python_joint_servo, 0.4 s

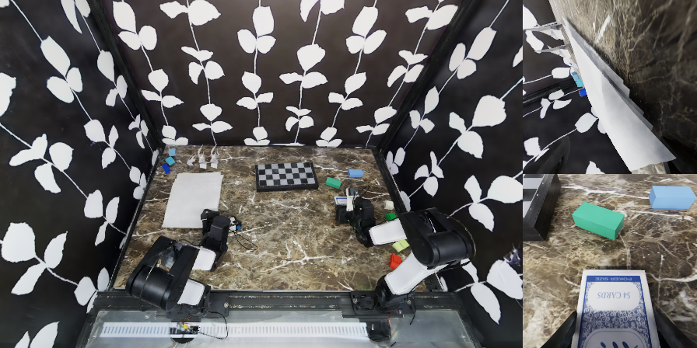R joints 11 96 21 39 8 4, 364 -265 21, 82 -1 -58, 1 -100 3, 65. L joints -21 81 9 36 -40 80, 293 308 46, 80 39 -46, -51 4 -86, 82. Camera -134 115 885, 62 -2 -79, -2 -100 2
right.servo_j([0.193, 1.673, 0.370, 0.686, 0.138, 0.066])
right.gripper.move(0.065)
left.servo_j([-0.361, 1.407, 0.156, 0.622, -0.706, 1.398])
left.gripper.move(0.082)

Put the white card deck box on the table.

right.servo_j([0.193, 1.752, 0.358, 0.853, 0.114, 0.062])
right.gripper.move(0.050)
left.gripper.move(0.081)
